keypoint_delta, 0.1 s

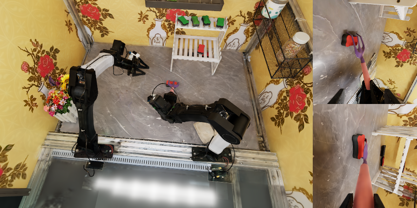R 72 794 470, 17 48 86, 9 -88 47, 23. L -73 749 610, 89 46 -2, 46 -88 11, 50. Camera 897, -1 89 46, 100 1 0

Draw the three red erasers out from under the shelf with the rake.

R487493483514473514510493498 L500500500502495500498503500
